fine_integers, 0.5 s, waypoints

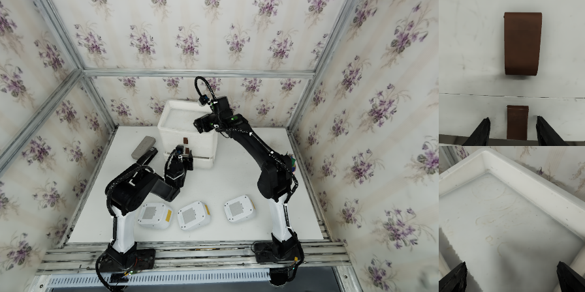R 520 -3 275, 68 48 -55, 58 -81 1, 89. L 450 91 125, 99 -15 -8, -15 -99 1, 44. Camera -145 -16 882, 64 -7 -77, -6 -100 3
51992,-292,27534,-24206,-7823,-12981,8886,44999,9124,12494,22262,-1532,20563,4408

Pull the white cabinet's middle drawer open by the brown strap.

50729,-917,24622,-24569,-7909,-12528,8990,44917,8839,11917,22451,-2012,20380,4442
